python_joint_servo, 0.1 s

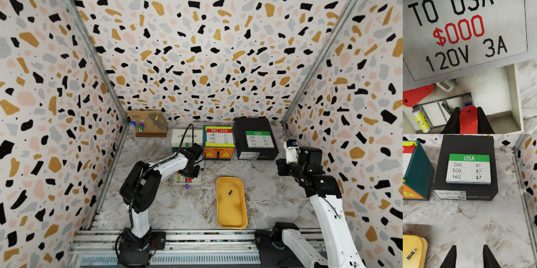R joints -4 53 60 -52 -3 -3, 269 -314 252, 71 0 -70, 0 -100 1, 30. L joints -35 108 72 -46 -2 -19, 309 99 40, 14 -6 -99, -27 -96 2, 20. Camera -100 59 905, 63 -2 -78, -1 -100 2
right.servo_j([-0.072, 0.924, 1.046, -0.903, -0.044, -0.050])
right.gripper.move(0.030)
left.servo_j([-0.605, 1.884, 1.255, -0.796, -0.031, -0.329])
left.gripper.move(0.020)

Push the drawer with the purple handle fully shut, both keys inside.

left.servo_j([-0.586, 1.873, 1.221, -0.781, -0.073, -0.560])
left.gripper.move(0.016)
